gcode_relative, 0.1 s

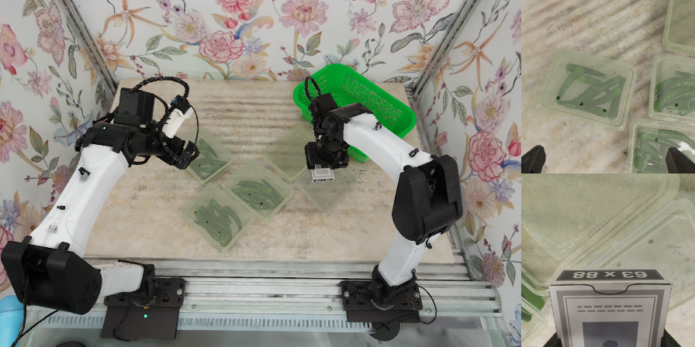R 332 -159 117, 13 4 -99, 11 -99 -3, 61. L 318 211 230, 51 -33 -80, -55 -84 -1, 90. Camera -148 13 885, 51 0 -86, 1 -100 1

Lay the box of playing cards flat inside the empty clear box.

T1 G91 G1 X8.1 Y6.0 Z-0.4 A0.1 B0.0 C-3.7 S56.4
T2 G91 G1 X0.0 Y0.0 Z0.0 A0.0 B0.0 C0.0 S89.9
